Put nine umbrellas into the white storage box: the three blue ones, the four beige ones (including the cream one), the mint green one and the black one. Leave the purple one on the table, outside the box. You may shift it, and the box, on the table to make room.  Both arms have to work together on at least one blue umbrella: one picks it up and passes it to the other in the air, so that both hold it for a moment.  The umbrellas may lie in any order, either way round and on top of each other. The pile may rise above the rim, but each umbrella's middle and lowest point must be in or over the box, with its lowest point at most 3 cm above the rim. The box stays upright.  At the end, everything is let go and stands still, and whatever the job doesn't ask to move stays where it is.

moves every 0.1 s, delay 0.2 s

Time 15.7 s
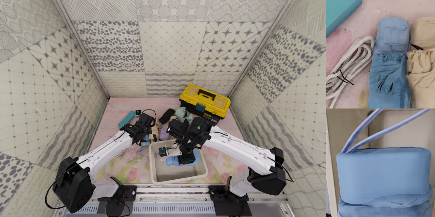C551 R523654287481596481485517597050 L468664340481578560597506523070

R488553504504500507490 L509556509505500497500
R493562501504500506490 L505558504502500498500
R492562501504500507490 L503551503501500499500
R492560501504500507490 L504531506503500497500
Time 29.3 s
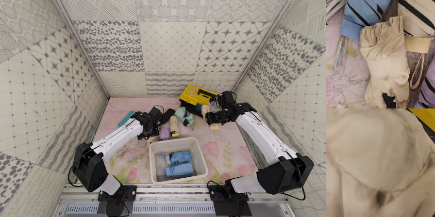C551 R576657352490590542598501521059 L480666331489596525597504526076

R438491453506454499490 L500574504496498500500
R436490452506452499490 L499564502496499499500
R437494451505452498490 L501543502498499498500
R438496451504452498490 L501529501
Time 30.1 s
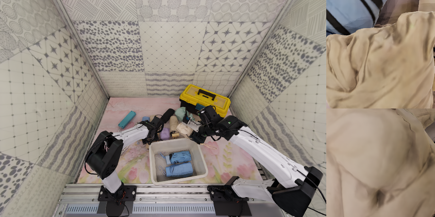C551 R540655323463589528549493587059 L479692333487597521596507529057

R438502463506459502490 L497505491496501501460
R440507473507464504490 L495503489495501501460
R450522484507474506490 L491495487493503503490
R458534491506480507490 L487487484490504504490
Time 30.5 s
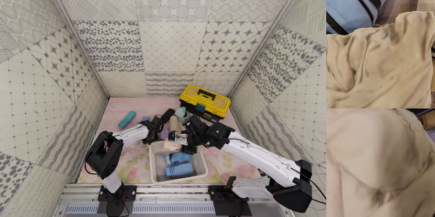C551 R522657307456589513506489599059 L479692333487597521596507529055

R475555495503487505490 L484464489490506503490
R485568498500492502490 L484442498493508501490
R492565498499495501490 L483423502496510498490
R493556499499496501490 L481413499497513497490
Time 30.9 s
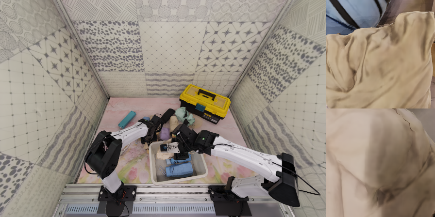C551 R514675302455589507488486598059 L476685333483598513596513526055

R492535500500496503490 L481416496499513497490
R493524501500497503490 L481423495499513497490
R493511500499497503516 L486444493499510498490
R495508499499497501516 L490459494499508498490
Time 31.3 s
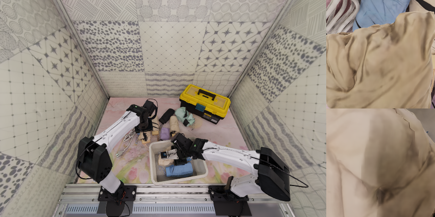C551 R515690301456590504486488598059 L471658338489598519598508519055

R501508495497497498514 L495479491498506498490
R507508491495498496500 L499489491498505498490
R513499486493498493500 L500494493499504498490
R518491482491498490500 L501494496500503497490
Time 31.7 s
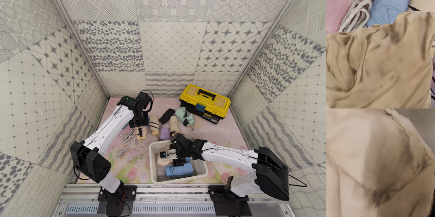C551 R514690302454589506486487598073 L468650338489598518599508514055

R513462485493499493500 L502494498501503497490
R507436490496500497500 L502494498501502497490
R501422499498506501500 L502494499502502497490
R501425503498511502500 L501494499502501498490
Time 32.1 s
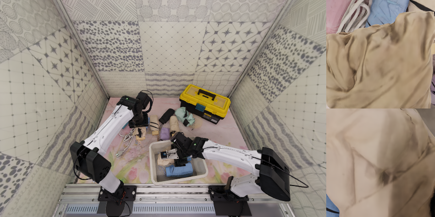C551 R516684300459591502485491598073 L468650337490598517599508512055

R506449512496521500500 L501495499
R512468520494530498500 L500498500
R518489530493539497500
R520499538492545498500
